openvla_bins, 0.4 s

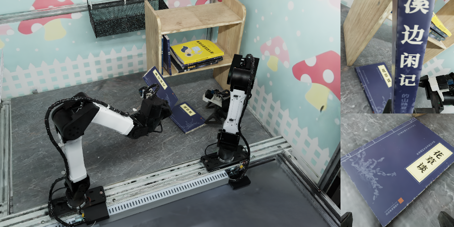R 176 3 1472, -77 38 51, 12 -70 71, 92. L -24 -40 1296, 30 -44 85, 78 -40 -48, 9. Camera 1018, 1 -75 -66

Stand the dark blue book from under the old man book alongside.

128 128 128 129 128 128 255 154 104 116 159 82 145 0
